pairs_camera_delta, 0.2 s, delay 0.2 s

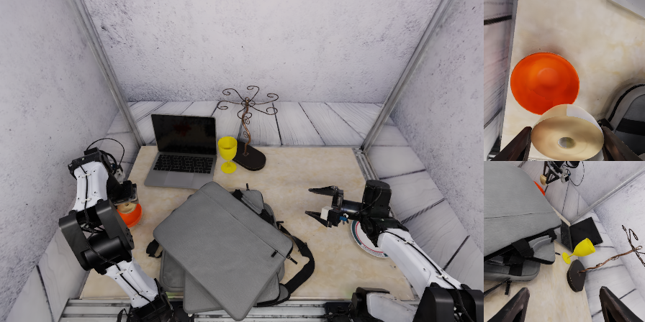R 222 130 754, -91 -16 38, 11 -98 -13, 68. L -411 151 840, 1 57 82, 95 -25 16, 64. Camera 876, 1 -66 -75

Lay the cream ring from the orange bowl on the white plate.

R: position x=-8 y=-24 z=-3 rotation rx=-11.5 ry=-8.4 rz=+3.1 grip=+6 | L: position x=+44 y=-38 z=-54 rotation rx=+12.1 ry=+9.4 rz=+7.8 grip=-11
